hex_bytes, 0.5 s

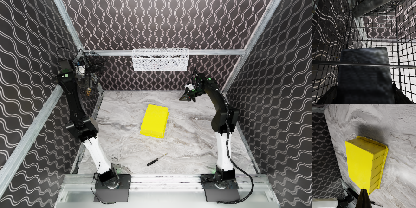R 175 700 609, -73 68 10, 67 73 -12, 0. L -462 565 633, -19 70 69, 98 14 13, 74. Camera 889, 0 78 63, 100 0 0

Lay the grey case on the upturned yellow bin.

800800800800800800FF673F8AE46D81B7CC6FBA23
